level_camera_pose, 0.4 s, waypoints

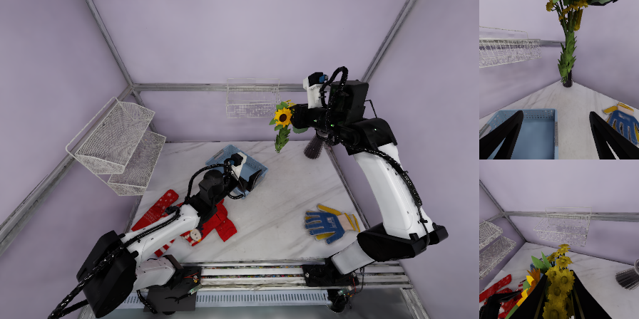R 180 323 480, -42 34 84, 91 15 39, 28. L 41 502 383, 69 2 72, 72 1 -69, 88. Camera 795, 0 77 63, 100 -1 0
R545581370458534584591515539028 L510626346569502572572501431088

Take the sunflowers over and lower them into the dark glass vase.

R571579384465526590594511533000 L506626341570504572572501430092
